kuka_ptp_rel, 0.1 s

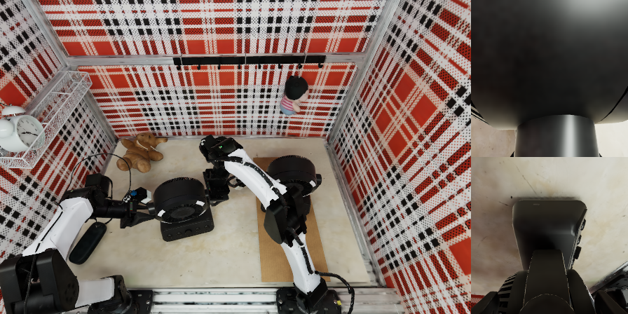R joints 40 124 123 -81 -19 114, 313 16 171, -10 32 -94, -96 -28 1, 75. L joints 12 76 53 -61 50 84, 251 224 164, 22 -74 -64, -96 -27 -1, 35. Camera -109 -80 902, 63 1 -77, 0 -100 -1

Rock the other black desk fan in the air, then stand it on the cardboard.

R: GRIP(32.7)
L: GRIP(0.0)
